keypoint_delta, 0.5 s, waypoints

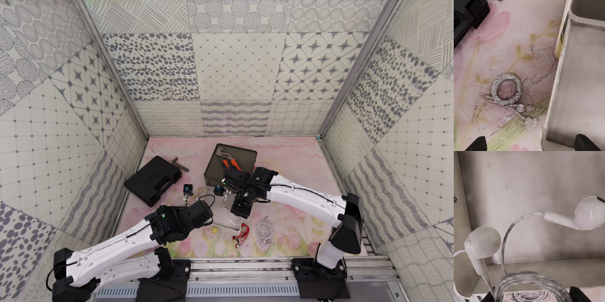R 45 702 288, -19 98 9, 33 -2 94, 55. L -148 698 273, -6 78 62, 100 8 -1, 69. Camera 878, 0 77 64, 100 0 0

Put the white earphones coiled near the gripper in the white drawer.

R473525509501499524489498487 L460502558506526459491517475
